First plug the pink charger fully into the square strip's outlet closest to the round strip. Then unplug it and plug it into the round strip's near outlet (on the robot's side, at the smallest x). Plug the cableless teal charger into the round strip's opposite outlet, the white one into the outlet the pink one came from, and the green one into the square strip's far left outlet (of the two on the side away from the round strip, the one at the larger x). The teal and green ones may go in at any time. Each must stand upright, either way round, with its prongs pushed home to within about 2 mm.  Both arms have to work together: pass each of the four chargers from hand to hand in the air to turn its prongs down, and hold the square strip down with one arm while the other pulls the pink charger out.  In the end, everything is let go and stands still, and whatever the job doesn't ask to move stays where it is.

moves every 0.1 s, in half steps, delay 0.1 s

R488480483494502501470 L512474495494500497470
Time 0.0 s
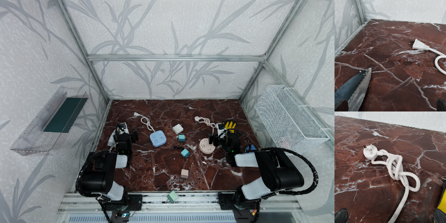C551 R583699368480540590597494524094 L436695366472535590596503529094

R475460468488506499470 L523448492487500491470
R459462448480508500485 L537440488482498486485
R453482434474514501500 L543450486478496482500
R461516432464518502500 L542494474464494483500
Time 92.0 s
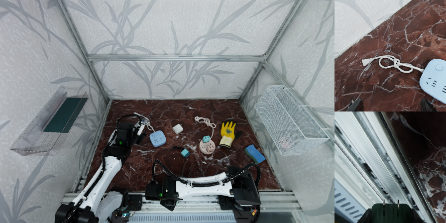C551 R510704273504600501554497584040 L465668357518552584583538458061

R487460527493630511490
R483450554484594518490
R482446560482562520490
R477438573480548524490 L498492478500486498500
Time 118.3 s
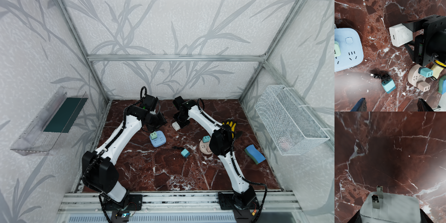C551 R525700383486598516556521420055 L498664358543585531580448530054

R475446446471500533490 L511484489507502491500
R470448437466500540490 L511482487509502489500
R461430436469502547490 L511478487509502489500
R455414434471504551490 L509480489509502489500
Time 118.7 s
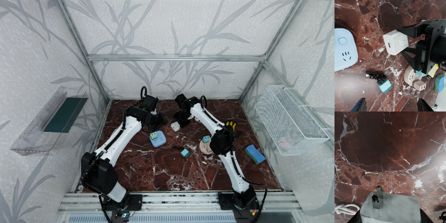C551 R522696377474596503554517417055 L499663357546582533578444528054

R453402436473504555490 L509484491507502491500
R448396443476504557490 L507488491505502493500
R449404449477504555490 L505490489505502493500
R456422464482504544490 L503492490506502495500
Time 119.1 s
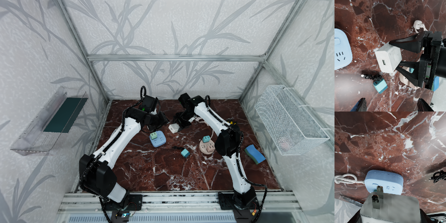C551 R518687368453588488549515414055 L501661357549580535576441527054

R461430468486502540490 L503492490506502495500
R465434473487502535490 L503490490504502496500
R471436475489502533490 L503490490504502496500
R474434481493502531490 L501490490504502496500
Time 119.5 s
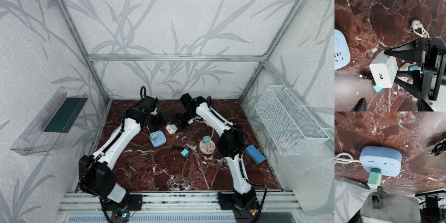C551 R514682363441578481546512412055 L501660357550579536576440526054

R478438484495502529490 L501492492
R480442486497502526490 L501494494
R480444486496502524490 L501496494504500496500
R480446486498502522490 L501496492
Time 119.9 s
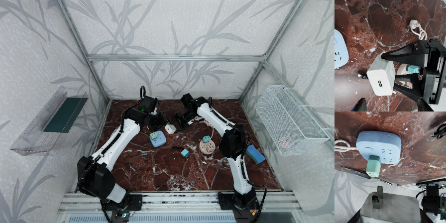C551 R512679360434572477544512411055 L501660357551578536575439525054

R480444486498502522490 L503494494
R485448489500500518490 L504492498
R487452491502500516490 L502496502
R487456495503500514490 L500496500
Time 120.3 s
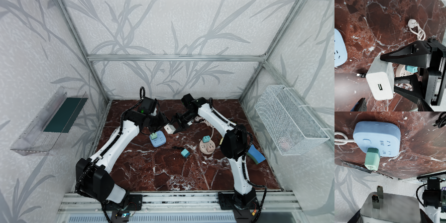C551 R511677359431568476542511410055 L502659356552577537574438524054

R489458495503500512490 L500498500
R489460495503500512490
R491460495503500512490
R491464495503500510490
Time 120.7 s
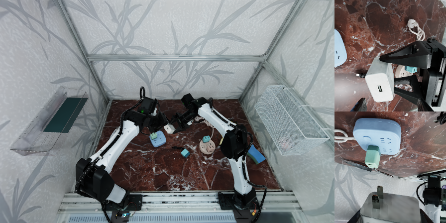C551 R510676359430567476542512410055 L502659356552577537574438524054

R494474497503500508490
R496490498
hold
R500508500
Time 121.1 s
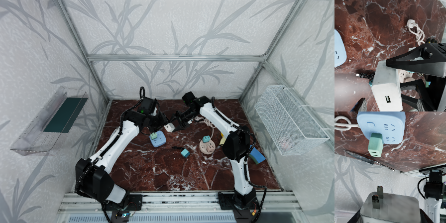C551 R509671358427564477541515410055 L502659356553576537574437524054

R500508500
R500508500
R500508500
R500508500
R500506500
R500504502
R500504502
